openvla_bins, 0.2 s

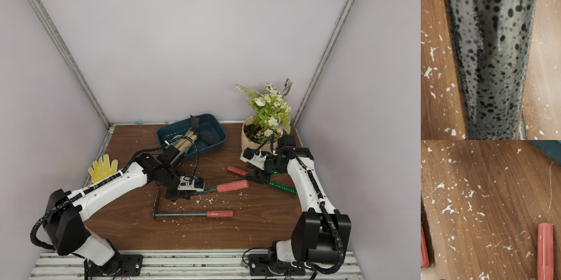R 147 127 795, -69 27 67, 30 -74 60, 50. L -88 216 784, 48 60 64, -13 77 -63, 21. Camera 883, -1 -65 -76

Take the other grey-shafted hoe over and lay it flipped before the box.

147 126 142 122 154 115 138 124 131 134 136 106 138 0
